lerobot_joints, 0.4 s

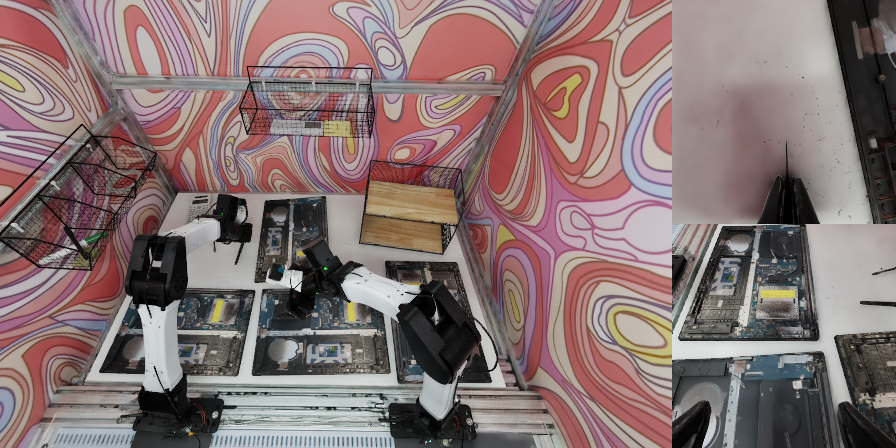R joints 43 104 67 -13 -37 -33, 264 74 111, -1 79 -61, 100 0 -2, 93. L joints -5 129 92 -22 0 1, 544 266 14, 51 -3 -86, -7 -100 -1, 4. Camera -85 -71 846, 64 1 -77, 2 -100 1
{"right_j1.pos": 42.6, "right_j2.pos": 104.0, "right_j3.pos": 66.8, "right_j4.pos": -12.7, "right_j5.pos": -36.9, "right_j6.pos": -33.2, "right_grip.pos": 98, "left_j1.pos": -4.6, "left_j2.pos": 128.8, "left_j3.pos": 92.4, "left_j4.pos": -21.8, "left_j5.pos": -0.3, "left_j6.pos": 1.0, "left_grip.pos": 4}

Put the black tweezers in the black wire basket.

{"right_j1.pos": 42.6, "right_j2.pos": 104.0, "right_j3.pos": 66.9, "right_j4.pos": -12.7, "right_j5.pos": -36.9, "right_j6.pos": -33.2, "right_grip.pos": 100, "left_j1.pos": -4.8, "left_j2.pos": 127.0, "left_j3.pos": 94.6, "left_j4.pos": -26.7, "left_j5.pos": 0.1, "left_j6.pos": 1.3, "left_grip.pos": 0}
